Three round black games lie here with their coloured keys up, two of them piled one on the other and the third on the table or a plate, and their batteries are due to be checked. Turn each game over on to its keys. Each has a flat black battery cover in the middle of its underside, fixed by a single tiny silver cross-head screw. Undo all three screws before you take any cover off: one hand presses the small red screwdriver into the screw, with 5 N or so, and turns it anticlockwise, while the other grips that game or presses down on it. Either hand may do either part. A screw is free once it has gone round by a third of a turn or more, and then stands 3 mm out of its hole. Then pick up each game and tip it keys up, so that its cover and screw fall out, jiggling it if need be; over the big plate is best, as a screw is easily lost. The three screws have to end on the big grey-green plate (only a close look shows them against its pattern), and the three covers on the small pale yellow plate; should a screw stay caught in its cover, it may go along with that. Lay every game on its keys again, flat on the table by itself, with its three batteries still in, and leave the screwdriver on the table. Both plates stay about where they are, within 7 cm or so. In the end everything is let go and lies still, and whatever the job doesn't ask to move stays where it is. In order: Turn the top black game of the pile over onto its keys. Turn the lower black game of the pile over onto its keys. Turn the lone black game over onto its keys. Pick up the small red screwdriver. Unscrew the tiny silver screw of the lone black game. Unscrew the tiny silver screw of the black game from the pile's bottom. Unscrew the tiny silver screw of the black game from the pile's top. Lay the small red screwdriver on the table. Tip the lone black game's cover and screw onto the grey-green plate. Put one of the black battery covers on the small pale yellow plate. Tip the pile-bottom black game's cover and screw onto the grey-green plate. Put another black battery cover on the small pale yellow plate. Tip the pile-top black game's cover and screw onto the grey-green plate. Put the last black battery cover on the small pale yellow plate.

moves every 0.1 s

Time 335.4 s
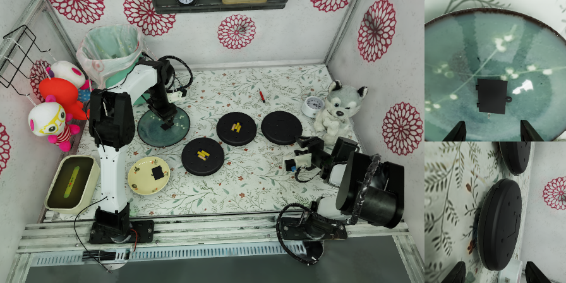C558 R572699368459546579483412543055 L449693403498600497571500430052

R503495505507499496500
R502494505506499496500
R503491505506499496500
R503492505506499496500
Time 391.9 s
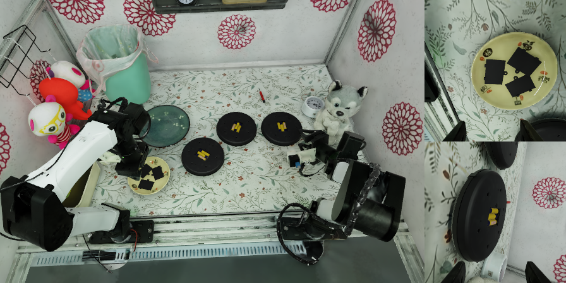C558 R574692371460543581479410538055 L438678338501600498512502599052

L500497497
L501497499
L501497500
L501497500
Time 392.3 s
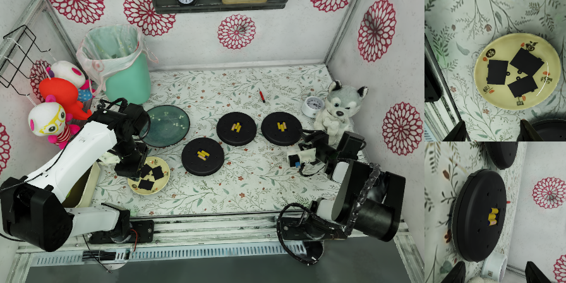C558 R574692371460543581479410538055 L438677337500600497512503599052

L502497501
L502498501
L502499501
hold
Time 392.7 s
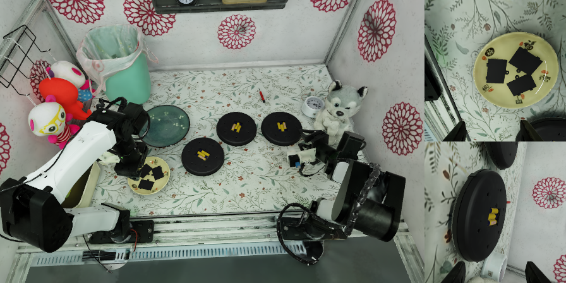C558 R574692371460543581479410538055 L438677337501600498512502599052

hold
hold
hold
hold
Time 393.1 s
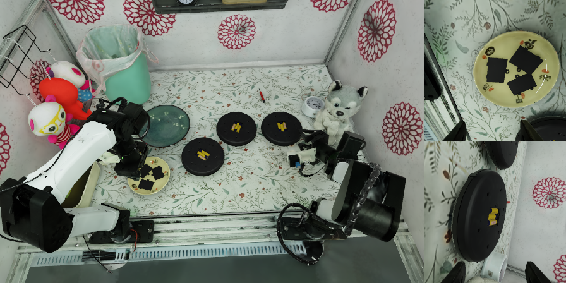C558 R574692371460543581479410538055 L439677337502600497512502599052

hold
hold
hold
hold
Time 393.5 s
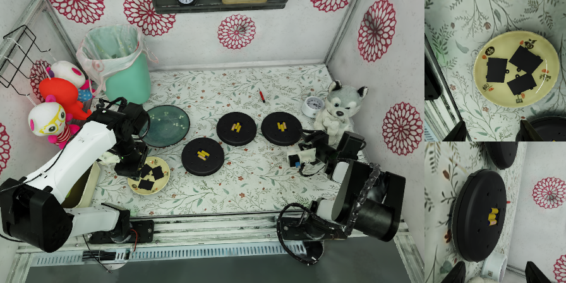C558 R574692371460543581479410538055 L439677337502600497512502599052

hold
hold
hold
hold
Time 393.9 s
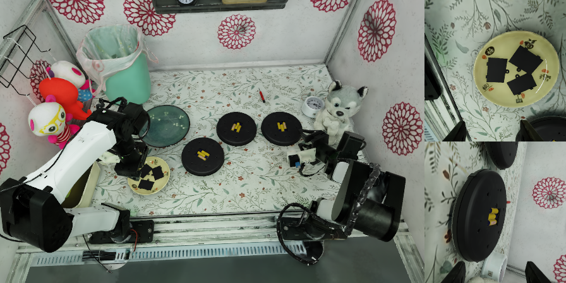C558 R574692371460543581479410538055 L439677337502600497512502599052

hold
hold
hold
hold
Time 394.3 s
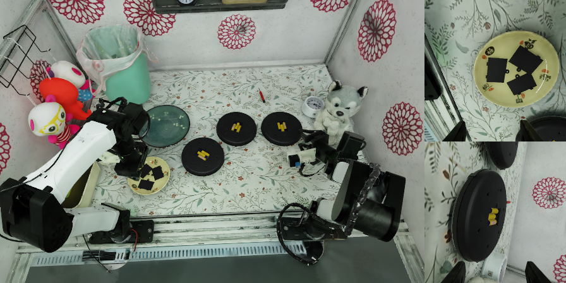C558 R574692371460543581479410538055 L439677337502600497512502599052

done
